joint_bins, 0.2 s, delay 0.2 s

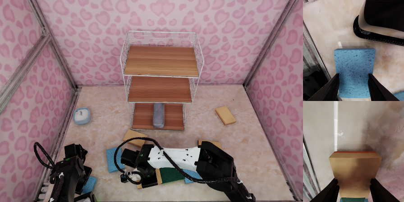R joints 69 125 92 -58 0 -33, 142 76 19, -1 -2 -100, 98 21 -1, 57. L joints 21 57 24 -51 -9 -54, 121 379 27, 3 19 -98, 97 -25 -2, 59. Camera -111 55 885, 64 0 -77, 0 -100 -1

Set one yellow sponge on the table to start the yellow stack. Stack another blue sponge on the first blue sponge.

122 128 132 125 128 101 44 106 131 134 128 128 126 52
